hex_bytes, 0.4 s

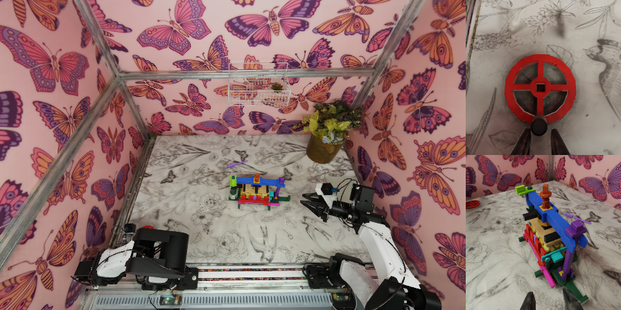R 262 702 351, -84 28 47, 49 0 87, 23. L -380 841 221, -3 78 62, 100 0 4, 21. Camera 885, -1 78 63, 100 2 0

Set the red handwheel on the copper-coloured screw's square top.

800800800800800800C2C8028067FF809801800C84
